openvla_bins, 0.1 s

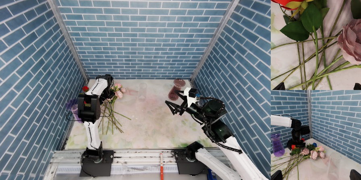R 199 38 597, -75 -52 42, 66 -57 49, 92. L -245 90 916, -21 64 74, 64 -48 60, 92. Camera 876, 1 -65 -76

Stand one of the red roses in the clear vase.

128 128 128 128 128 128 255 127 130 131 130 128 128 143
